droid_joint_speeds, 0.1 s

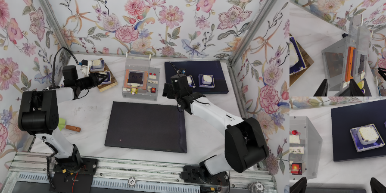R joints 29 85 54 -12 18 24, 383 -154 146, 76 6 -65, -1 -99 -10, 94. L joints 7 99 49 21 50 -30, 434 232 142, 66 -69 -31, -26 -59 76, 34. Camera -149 -29 865, 55 4 -83, 7 -100 1

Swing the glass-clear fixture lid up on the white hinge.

[0.10, 0.22, 0.26, -0.17, -0.03, 0.10, 0.00, -0.05, 0.28, 0.09, 0.33, 0.23, -0.30, 0.64]
